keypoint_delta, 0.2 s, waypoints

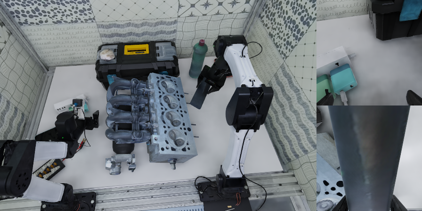R 194 668 504, -30 95 -5, 85 24 -46, 50. L -341 760 440, 4 44 90, 100 5 -7, 88. Camera 826, -1 85 53, 100 1 0

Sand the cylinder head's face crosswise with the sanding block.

R555513498560518485493494536 L500500500
